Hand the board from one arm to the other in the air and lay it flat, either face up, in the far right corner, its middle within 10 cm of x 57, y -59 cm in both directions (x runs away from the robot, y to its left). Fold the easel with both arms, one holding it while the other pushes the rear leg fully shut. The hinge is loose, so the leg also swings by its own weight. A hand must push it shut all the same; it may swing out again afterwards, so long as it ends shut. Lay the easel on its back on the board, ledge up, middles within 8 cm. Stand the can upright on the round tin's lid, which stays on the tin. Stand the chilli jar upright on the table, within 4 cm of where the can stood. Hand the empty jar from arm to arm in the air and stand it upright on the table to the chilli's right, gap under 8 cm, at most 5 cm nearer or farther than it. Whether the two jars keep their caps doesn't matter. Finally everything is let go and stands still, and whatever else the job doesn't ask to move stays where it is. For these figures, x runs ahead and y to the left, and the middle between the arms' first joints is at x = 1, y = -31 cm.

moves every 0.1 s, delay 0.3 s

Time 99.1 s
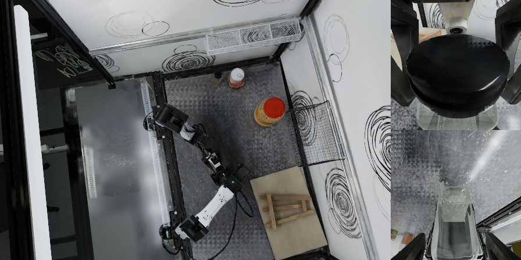C581 R535852250477592530415496447069 L535863251551526418415499447044

R518484460487498492500 L505501526501494500490
R511488470490497494500 L506502539501491500490
R505493480493497496500 L507502543501491500490
R500498489495497498500 L506501543500491499490
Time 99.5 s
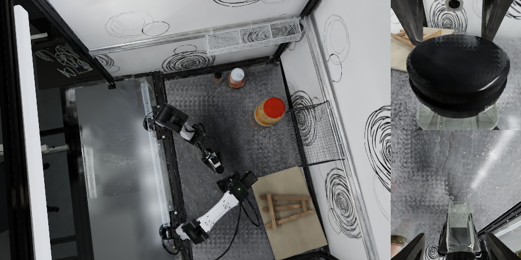C581 R543847239484596522414497449069 L535864254552527419416499445044

R500498493497498498500 L503499527500496499490
R501497495498498498500 L503498527500496498490
R501497496498498498500 L504496530500495497490
R501497497 L504499539500493497490
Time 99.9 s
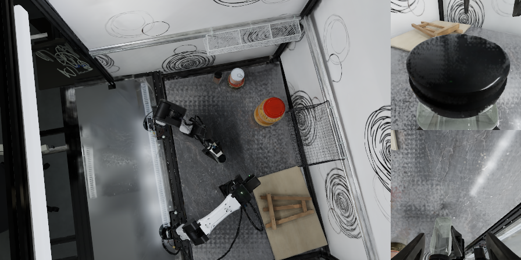C581 R545846235485597518414496449069 L538866269562530427424497435044

R501497498 L503498530500495497490
L502497528500495496490
L503495531500495496490
L503496539501493496490
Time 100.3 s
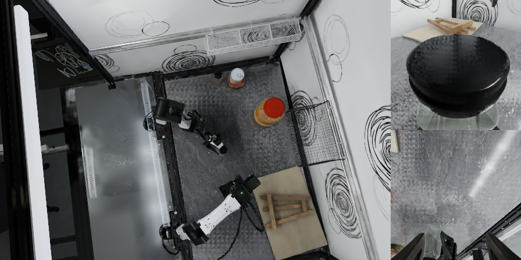C581 R545845234486598516415496448069 L539868281568531433431496428044

L503494530501495495490
L501496528501496496490
L500498530501495496490
L501498539501493496490
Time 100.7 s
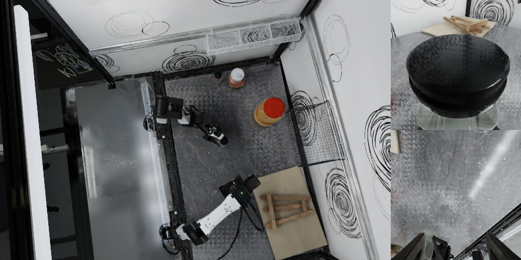C581 R545845234486598515415496448069 L541868293575530441439496421044

L501498529501495496490
L500498528501495496490
L498500530501495497490
L498503538501493498490
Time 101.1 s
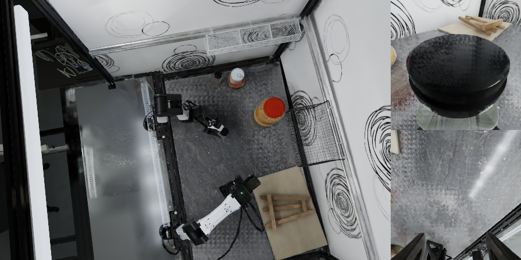C581 R545845234486598516415496448069 L542868305580530449447496415044

L498503529501495498490
L497504527501495499490
L496504530500495499490
L496504538500493499490
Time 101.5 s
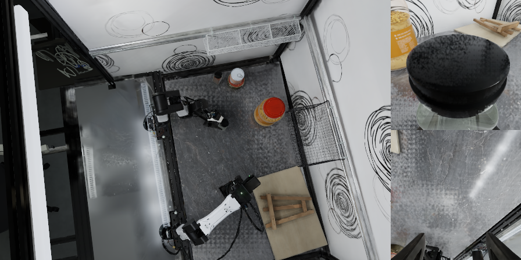C581 R545845234487598516415497448069 L542868317586529457456497410044

L497505529501495499490
L497503527501495498490
L497502531501494498490
L497502539501492498490
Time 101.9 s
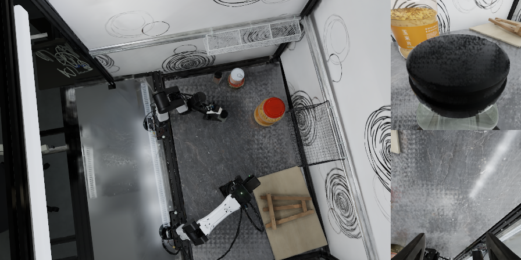C581 R545845234487598516415497448069 L540870329590529466466496406043

L499501531502494498490
L499500529502495498490
L498501532502495498490
L496502539501493498490
